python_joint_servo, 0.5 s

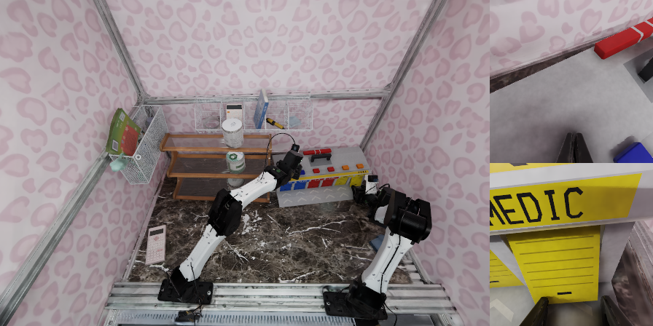R joints -27 127 56 46 -33 -9, 500 -454 27, 92 14 -35, 12 -99 -8, 43. L joints -44 142 130 -24 -19 -12, 524 -113 150, 77 -29 -57, -35 -94 -1, 0. Camera -133 25 898, 66 9 -74, 8 -100 -5
right.servo_j([-0.472, 2.212, 0.985, 0.803, -0.574, -0.164])
right.gripper.move(0.043)
left.servo_j([-0.762, 2.476, 2.271, -0.422, -0.336, -0.217])
left.gripper.move(0.000)

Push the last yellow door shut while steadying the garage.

right.servo_j([-0.349, 2.226, 0.892, 0.891, -0.169, 0.012])
right.gripper.move(0.044)
left.servo_j([-0.757, 2.502, 2.258, -0.463, -0.330, -0.209])
